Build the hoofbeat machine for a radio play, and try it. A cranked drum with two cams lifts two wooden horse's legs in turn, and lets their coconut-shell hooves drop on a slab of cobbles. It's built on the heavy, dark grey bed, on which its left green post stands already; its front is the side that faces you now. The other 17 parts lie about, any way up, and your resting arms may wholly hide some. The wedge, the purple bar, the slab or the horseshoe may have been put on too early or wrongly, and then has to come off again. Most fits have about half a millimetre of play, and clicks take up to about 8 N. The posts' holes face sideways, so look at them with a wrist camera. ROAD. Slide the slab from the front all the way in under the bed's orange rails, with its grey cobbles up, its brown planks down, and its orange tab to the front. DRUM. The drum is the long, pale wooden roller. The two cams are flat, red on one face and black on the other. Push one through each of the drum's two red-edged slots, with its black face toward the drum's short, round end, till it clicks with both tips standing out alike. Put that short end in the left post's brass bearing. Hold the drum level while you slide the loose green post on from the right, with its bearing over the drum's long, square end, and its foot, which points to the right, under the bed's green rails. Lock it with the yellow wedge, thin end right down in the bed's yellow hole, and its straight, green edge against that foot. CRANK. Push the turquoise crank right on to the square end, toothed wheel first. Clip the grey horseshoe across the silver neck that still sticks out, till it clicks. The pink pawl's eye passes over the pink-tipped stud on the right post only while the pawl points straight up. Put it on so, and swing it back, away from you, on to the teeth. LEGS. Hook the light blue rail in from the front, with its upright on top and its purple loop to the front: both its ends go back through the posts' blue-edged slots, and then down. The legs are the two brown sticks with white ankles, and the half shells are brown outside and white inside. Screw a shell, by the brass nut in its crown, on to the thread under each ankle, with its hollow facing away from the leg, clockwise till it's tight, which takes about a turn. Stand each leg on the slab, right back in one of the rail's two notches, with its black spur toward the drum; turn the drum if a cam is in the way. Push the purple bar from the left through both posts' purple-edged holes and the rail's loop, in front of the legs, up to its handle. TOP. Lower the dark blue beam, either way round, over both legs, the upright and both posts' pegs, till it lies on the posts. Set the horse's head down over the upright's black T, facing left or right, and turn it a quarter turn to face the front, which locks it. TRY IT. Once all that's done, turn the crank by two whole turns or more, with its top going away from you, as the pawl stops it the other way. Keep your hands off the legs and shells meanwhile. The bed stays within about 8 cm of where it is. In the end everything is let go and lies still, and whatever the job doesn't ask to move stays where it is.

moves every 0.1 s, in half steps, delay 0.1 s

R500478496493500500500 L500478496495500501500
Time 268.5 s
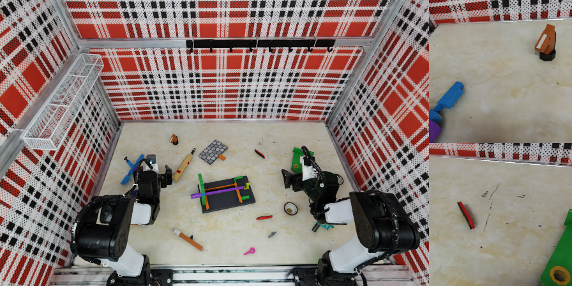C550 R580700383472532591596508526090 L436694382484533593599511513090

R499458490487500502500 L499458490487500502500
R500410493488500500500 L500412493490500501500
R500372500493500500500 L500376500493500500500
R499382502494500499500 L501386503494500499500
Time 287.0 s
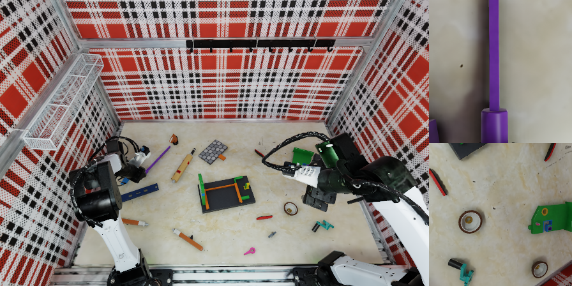C550 R568650337489589544535462586090 L419715387523590538586500449016

L499510502
L498508499
L499506497
L499506495
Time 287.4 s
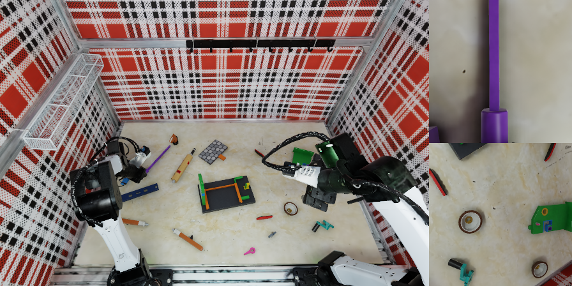C550 R568650337489589544535462586090 L419716388522589540586501450016

L499504495
L499504495
L499504495
L499504495
L499504495
L499504495
L499504495
L499504495
L500504496
L500504496
L500502496
L500502496
L500502496
L500502496
L500502496498498499524
L500502496498498499524
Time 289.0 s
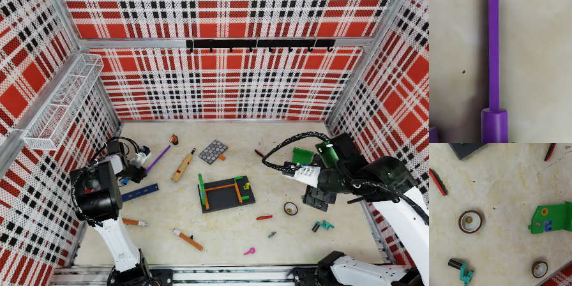C550 R568650337489589544535462586090 L419717387522589539587501450017

L501500498501500498520
L502486513508502498500
L502488513507502500500
L504488514507502500500
L496468500505502499500
L486448487
L484434484505502499500
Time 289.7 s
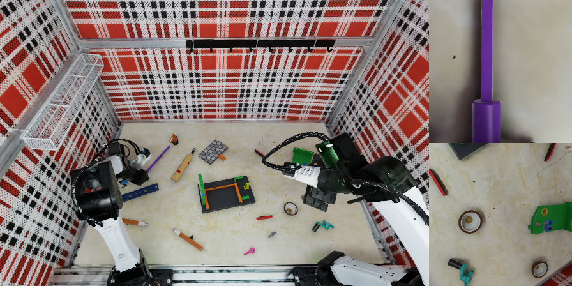C550 R568650337489589544535462586090 L419718384521591535587498451039

L481420489510502499500
L486424508518504501500
L492434521520506502500
L496444530520506502500
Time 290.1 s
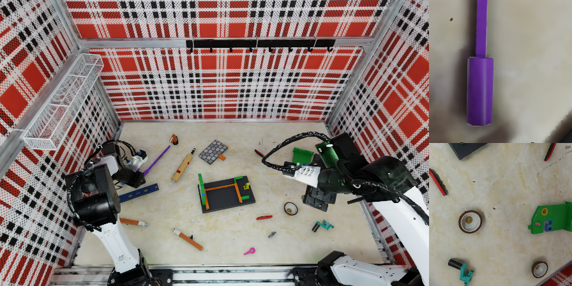C550 R568650337489589544535462586090 L417715379522593531588495453039

L495450532520506502500
L493448535522506501500
L494448538524506502500
L493450535524506502500
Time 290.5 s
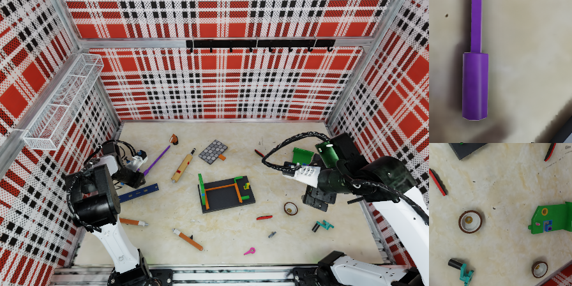C550 R568650337489589544535462586090 L418714379522593531588495453039

L495460532520504502500
L498476524514502499500
L499492513507502500500
L500502504
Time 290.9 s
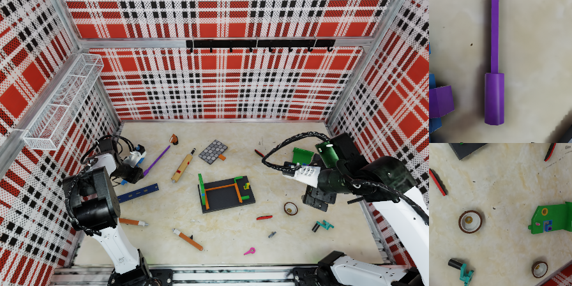C550 R568650337489589544535462586090 L417708383521590539587501451039

L500504500
L501504498
L501504498
L502504497
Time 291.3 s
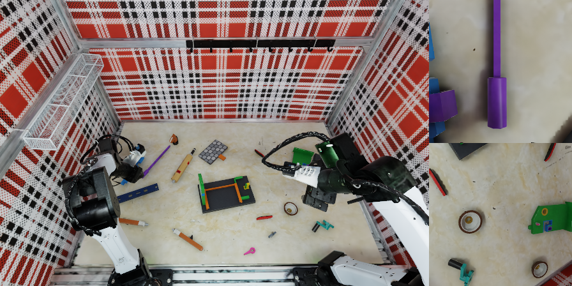C550 R568650337489589544535462586090 L417708383522589540587501450039

L502506497
L502504497
L502504497
L502504497
L502504497
L502504497
L502504497
L500504496
L502504497
L501504498
R491512511492518514460 L499504497
R483522520484536528460 L499504497
R474542536470560543464 L501504498
R468556546459578555484 L501504498
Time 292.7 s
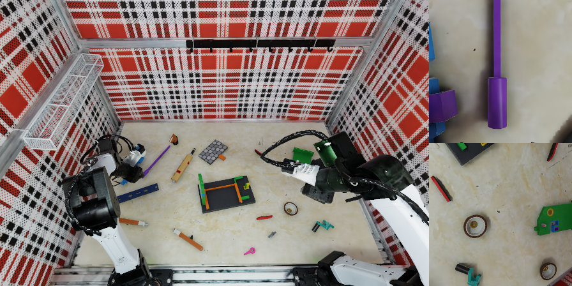C550 R566651338486590542545468584047 L417708383521589540587501450039

R465566549452588558492 L501504498
R461570547450592559500 L499504497
R460566544447594555500 L499504497
R461566542445594554500 L499504497
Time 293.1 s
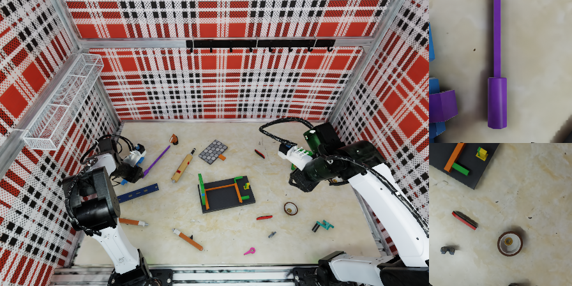C550 R561662346478594527583504556036 L417708383521589540587501450039

R464566542443594550500 L501504498
R465564540442596547500 L501504498
R465564540437594544500 L501504498
R464564537436594542500 L499504497
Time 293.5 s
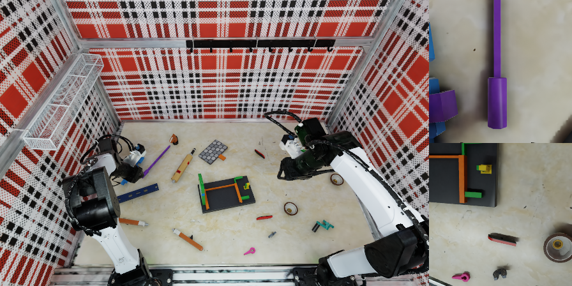C550 R556672352467593514594532508036 L417708383521589540587501450039

R466564538433594540500 L499504497
R466556538432594537500
R466554538431594534500
R465550540430594533500
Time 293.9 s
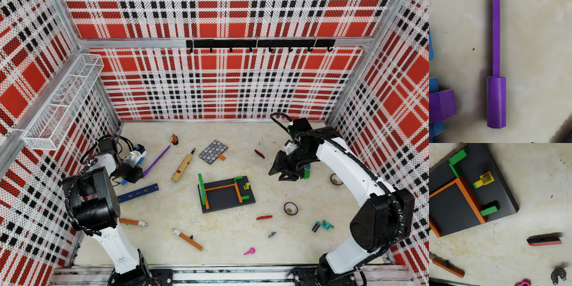C550 R551682356458591503583540461036 L417708383522589539587501450039

R465544544429592530500
R467542545427592529500
R469540542428584525500
R472540537429580523500
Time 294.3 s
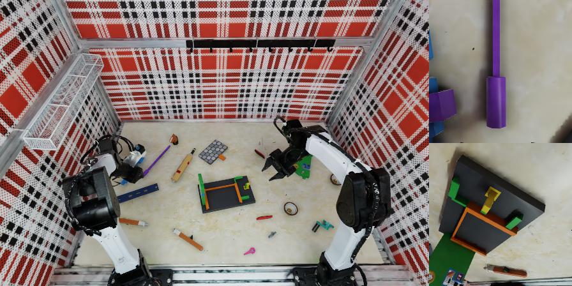C550 R545690363447584495551527419036 L417708383522589539587501450039

R474534529440564520500
R478530522450552517500
R474530505465532512500
R469534493479516508500
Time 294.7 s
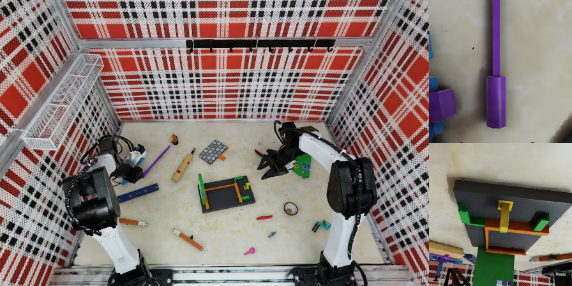C550 R540697369438578491520505402036 L417708383521589539587501450039

R477526489487506506500
R485522482488502505500
R491518481486502504500
R496516479485502503500
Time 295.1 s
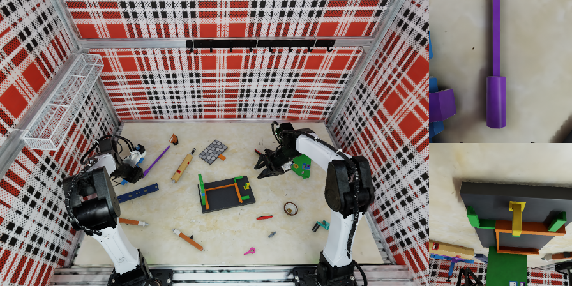C550 R538698371437577494518506402036 L417708383521589539587501450039

R497518477485500503500
R498518476485500503500
R500516477486500501500
R499510481488500500500
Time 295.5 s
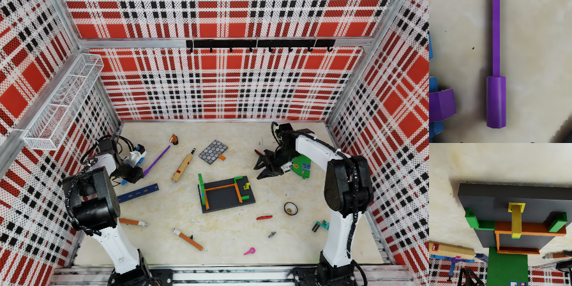C550 R537699370436576492517504402036 L417708383521589539587501450039

R500502488
R500498493
R499498497
hold
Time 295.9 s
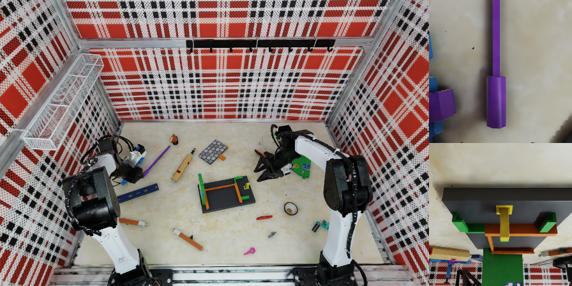C550 R537700368436576489517500401036 L417708383521589539587501450039

hold
hold
hold
R491516504503500499500
R481534505504500500500
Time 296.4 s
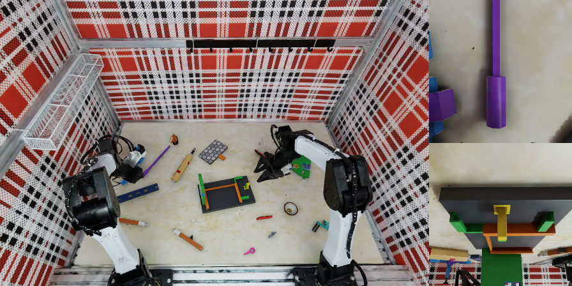C550 R537700368436576488517499401036 L417708383521589539587501450039

R472550504
R469558505
R472550509
R475538511506502501500
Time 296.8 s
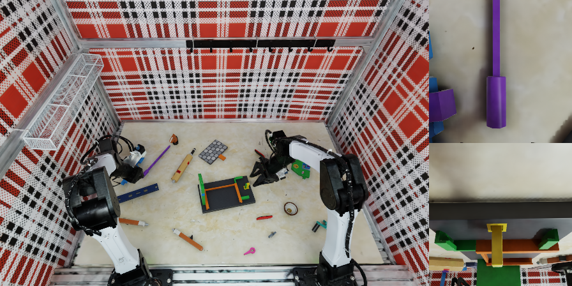C550 R533707366436576487518498402036 L417708383521589539587501450039

R479528508
R481526505503502502500
R488518505502502501491
R493512508502502501491
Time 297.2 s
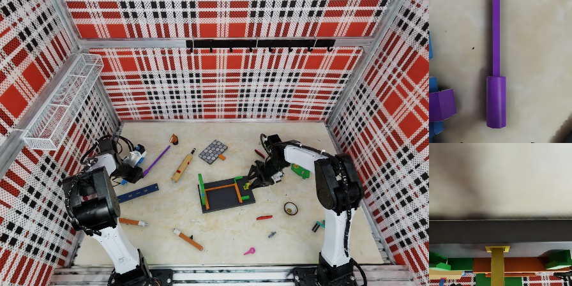C550 R529712365436576487518498402032 L417708383521589539587501450039

R498506508503502502495
R499502506
R499502506
R500502504
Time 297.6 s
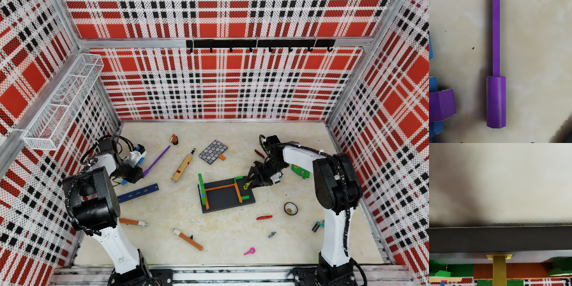C550 R529713366436576487517498402027 L417708383521589539587501450039

R500500504
hold
hold
hold
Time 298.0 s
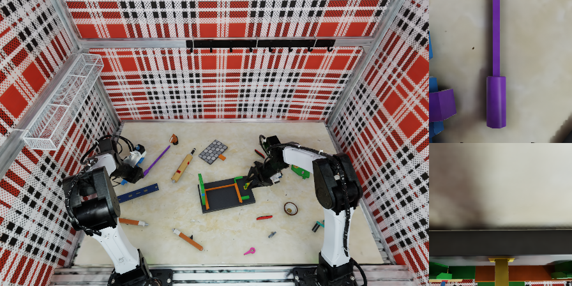C550 R529713366435575488517499401027 L417708383521589539587501450039

hold
hold
hold
R502498501501500498472
R502498501501500498472
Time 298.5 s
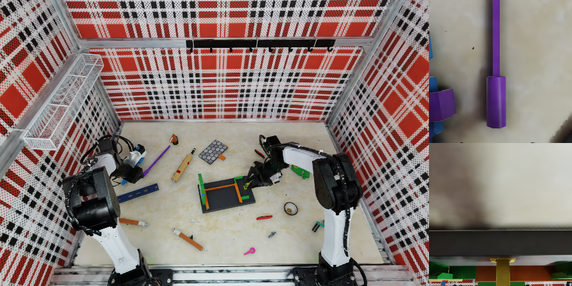C550 R529713366435575488517499401018 L417708383521589539587501450039

R502498501501500498490
R501498503501500498493
R501498503501500498493
R501498503501500498493
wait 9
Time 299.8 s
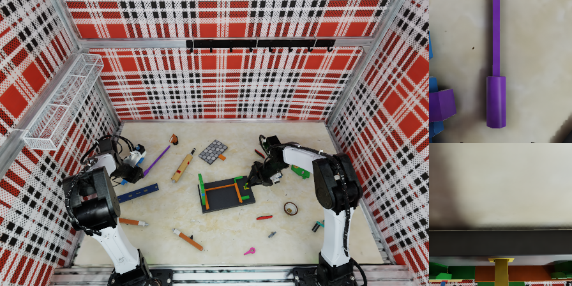C550 R529713366435575488517499401007 L417708383521589539587501450039

hold
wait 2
R501490503
R501482503
R500474500
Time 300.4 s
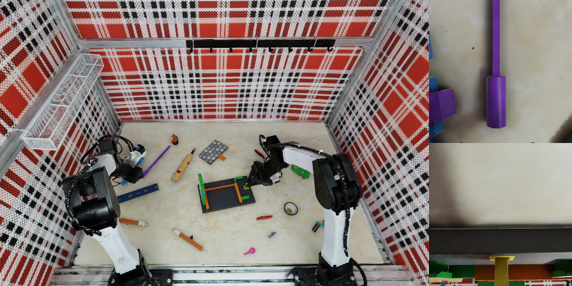C550 R529712366436576488517498401007 L417708383521590539587501450039

R500468500
R500464500
R500460500
R500466500
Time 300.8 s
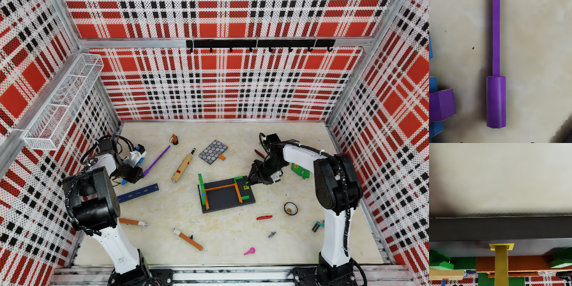C550 R529710366437576487517498401007 L417708383521590539587501450039

R498474499
R499484497
R499486497
R499486497
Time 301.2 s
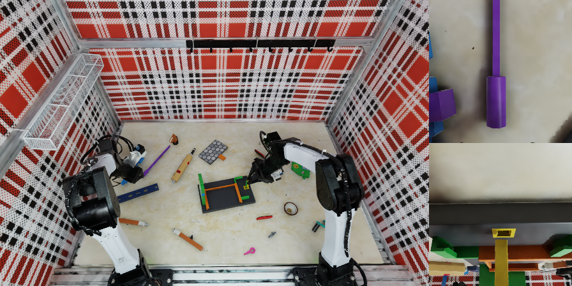C550 R529708366437577488517498401007 L417708383521590539587501450039

R498486499
R498486499
R498490499
R498494499
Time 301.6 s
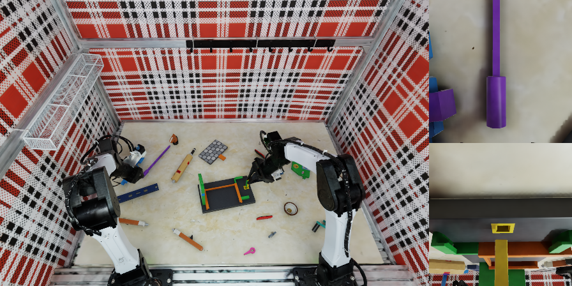C550 R529707366437576488517499401007 L417708383521590539587501450039

hold
hold
hold
R503488495497500498493
R509476493497500494493
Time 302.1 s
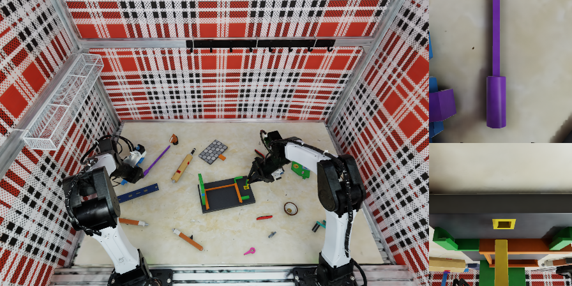C550 R529707366437576488517499401007 L417708383521590539587501450039

R525476496498500476493
R543484502503500460493
R574494508505500431493
R597504508508498407493
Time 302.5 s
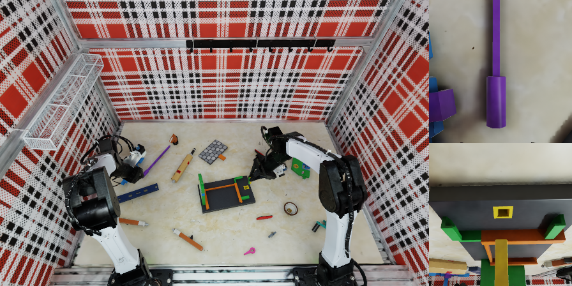C550 R532703367444582489516498401007 L417708383521590539587501450039

R615510514513496391493
R627518516514496381493
R634532520516498377493
R635540526520498375493
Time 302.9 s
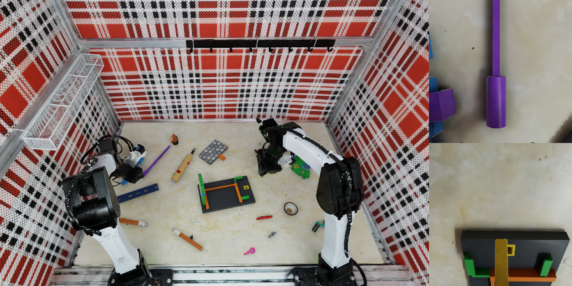C550 R545700371485599499518502402007 L417708383521590539587501450039

R631550533526496376493
R626548539531492379493
R618550536532490389493
R607552535533488396493
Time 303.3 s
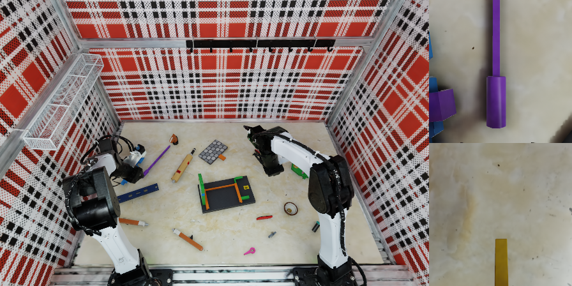C550 R561706375535593512523503403007 L417708383521590539587501450039

R587550530527488414493
R567546528524488431493
R543552521517492452493
R530560513510494467493
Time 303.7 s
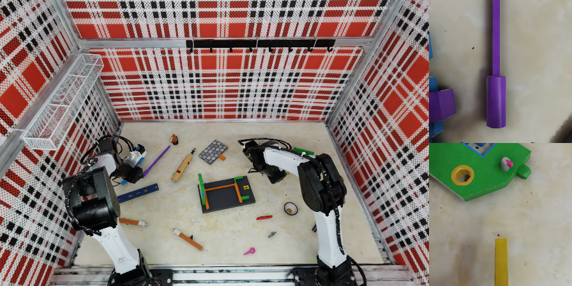C550 R573713378563575523530504405007 L417708383521590539587501450039

R521560503502496476493
R517556494498496480493
R517538494498498480493
R517526494498498480493
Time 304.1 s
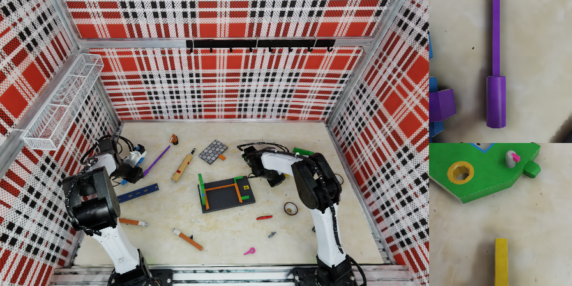C550 R574720379565571525530505405007 L417708383521590539587501450039

R517520494498498480493
R517518494498498480493
R517518494498498480493
R517518494498498480493
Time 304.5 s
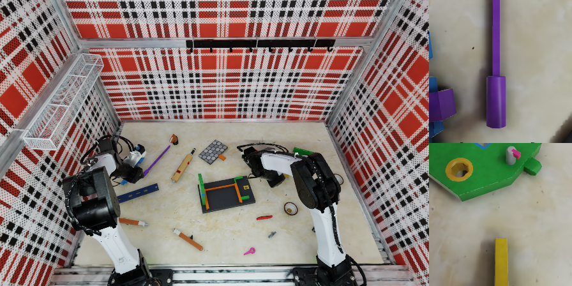C550 R575721379566571525531504405007 L417708383521590539587501450039

R516514493498498483493
R512504495500498488493
R509502496500498493493
R505500499
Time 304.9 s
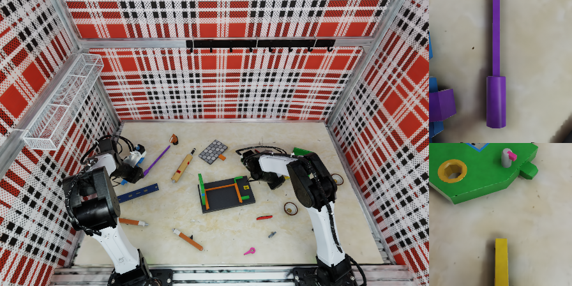C550 R577722378570566525532502405007 L417708383521590539587501450039

hold
hold
hold
hold
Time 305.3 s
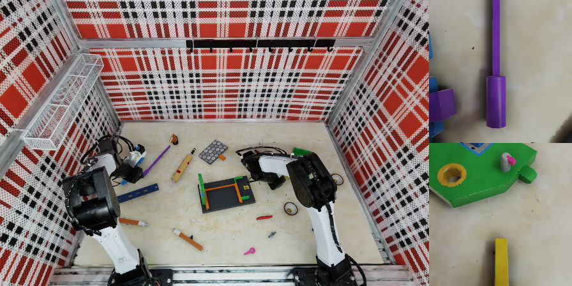C550 R577722378571566525532502405007 L417708383521590539587501450039

R500502500499500502524
R500502500499500502524
R500500500499500502519
hold
hold
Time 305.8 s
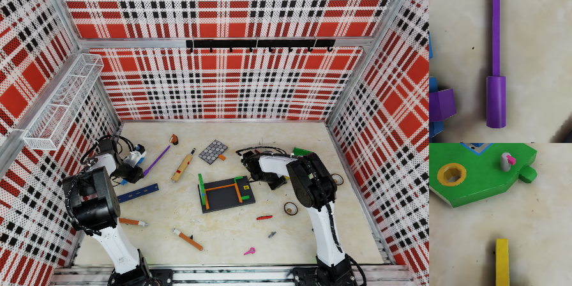C550 R577722378571566525532502405030 L417708383521590539587501450039

hold
R485484489497502501500
R470468480
R456460481
R446454489502500504500
R462466494
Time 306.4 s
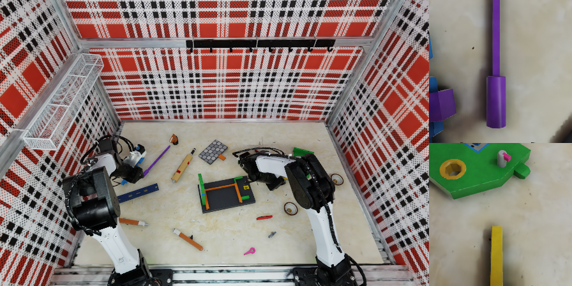C550 R573719376572565525533500406030 L417708383521590539587501450039

R483480493
R495488493498506503500
R496490495500506504500
R494492499501504505500
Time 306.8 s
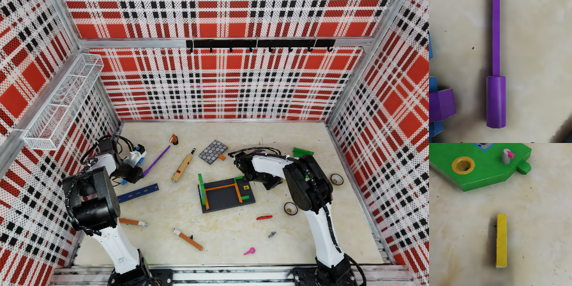C550 R571717376572564526534500406030 L417708383521590539587501450039

R494492499501504505500
R495492501
R495492501
R497494501
